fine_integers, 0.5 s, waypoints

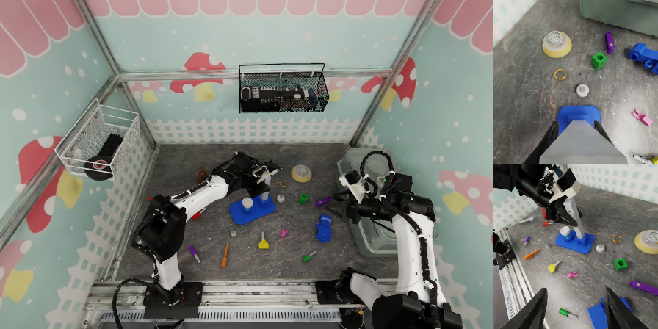R 224 -238 264, 45 72 -52, 72 -64 -26, 59. L 364 -33 154, 31 -67 -68, -92 -39 -3, 35. Camera -115 47 883, 63 -1 -78, -1 -100 0
22359,-23752,26359,-21745,-7976,-10259,5903,36383,-3341,15354,21151,-14118,9533,3457

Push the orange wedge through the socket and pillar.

22356,-23747,26369,-21728,-7977,-10269,6000,34052,5,17560,21021,-15242,8682,3365
